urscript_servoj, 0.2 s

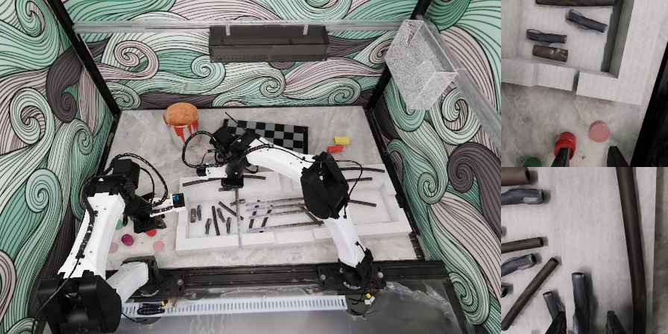R joints 48 126 106 -57 -10 -41, 300 75 87, 3 29 -96, 100 1 4, 28. L joints 4 59 48 -77 17 81, 151 265 136, 7 -29 -95, -98 -21 0, 27. Camera -180 21 918, 55 -3 -83, -4 -100 1
servoj([0.8407, 2.1973, 1.8582, -0.9965, -0.1720, -0.7182]) # right
rq_move(177) # right
servoj([0.0712, 1.0287, 0.8463, -1.3378, 0.2958, 1.4054]) # left
rq_move(180) # left

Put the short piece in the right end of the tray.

servoj([0.8412, 2.1992, 1.8642, -0.9995, -0.1726, -0.7171]) # right
rq_move(178) # right
rq_move(179) # left
